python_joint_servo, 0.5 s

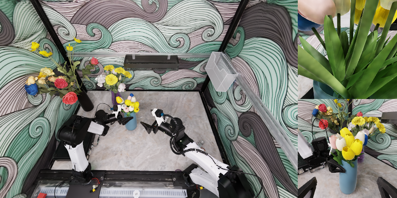R joints 33 61 30 28 -22 0, 266 -52 274, 57 82 -2, 82 -57 0, 94. L joints -14 111 39 82 59 -5, 358 67 182, 29 -95 9, -95 -30 -6, 77. Camera -128 -65 886, 66 1 -75, 1 -100 0
right.servo_j([0.578, 1.058, 0.530, 0.497, -0.390, 0.006])
right.gripper.move(0.094)
left.servo_j([-0.239, 1.933, 0.678, 1.424, 1.025, -0.087])
left.gripper.move(0.077)

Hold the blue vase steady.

left.servo_j([-0.240, 1.939, 0.678, 1.421, 1.042, -0.081])
left.gripper.move(0.094)
